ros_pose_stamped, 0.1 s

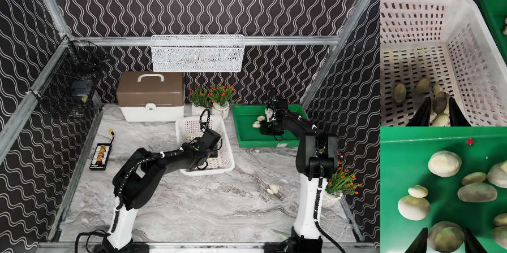R 546 -322 26, 45 4 -89, -1 -100 -5, 46. L 421 -24 71, 68 -24 -69, -13 -97 21, 25. Camera -124 56 884, 63 0 -78, 0 -100 0
right_pose: {position: {x: 0.5460, y: -0.3218, z: 0.0260}, orientation: {x: -0.972, y: 0.011, z: -0.232, w: 0.022}}
right_gripper: {position: 0.0457}
left_pose: {position: {x: 0.4212, y: -0.0237, z: 0.0710}, orientation: {x: 0.920, y: -0.019, z: 0.372, w: 0.123}}
left_gripper: {position: 0.0249}

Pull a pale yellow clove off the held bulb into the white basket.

right_pose: {position: {x: 0.5428, y: -0.3219, z: 0.0403}, orientation: {x: -0.972, y: 0.011, z: -0.234, w: 0.022}}
right_gripper: {position: 0.0596}
left_pose: {position: {x: 0.4189, y: -0.0255, z: 0.0835}, orientation: {x: 0.914, y: -0.011, z: 0.381, w: 0.137}}
left_gripper: {position: 0.0381}
